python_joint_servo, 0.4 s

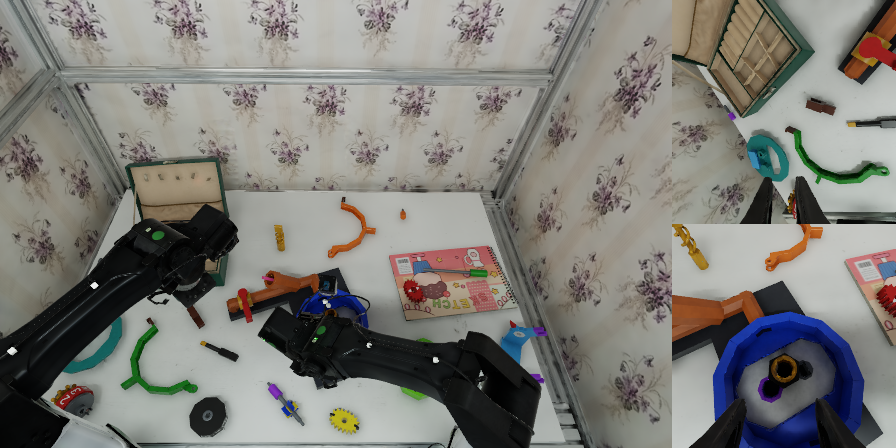R joints 60 95 62 -39 41 62, 263 -56 109, 70 -11 -70, -15 -99 0, 51. L joints -32 88 86 -77 -31 13, 297 223 216, 41 36 -84, -54 -65 -54, 16. Camera -113 -62 867, 65 -1 -76, 0 -100 2
right.servo_j([1.045, 1.662, 1.087, -0.674, 0.717, 1.084])
right.gripper.move(0.051)
left.servo_j([-0.552, 1.535, 1.501, -1.352, -0.536, 0.221])
left.gripper.move(0.016)

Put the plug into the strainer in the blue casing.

right.servo_j([1.000, 1.692, 1.057, -0.576, 0.704, 1.034])
right.gripper.move(0.050)
left.servo_j([-0.552, 1.535, 1.501, -1.351, -0.536, 0.221])
left.gripper.move(0.015)
